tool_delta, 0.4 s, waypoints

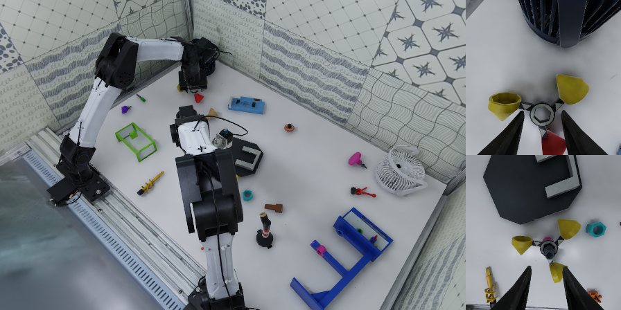R -69 769 533, 17 97 18, 75 -1 -66, 43. L -152 831 977, -4 94 34, 99 1 11, 54. Camera 856, 0 79 62, 100 0 0

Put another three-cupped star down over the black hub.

R500500500500500499499 L501502496499500499499
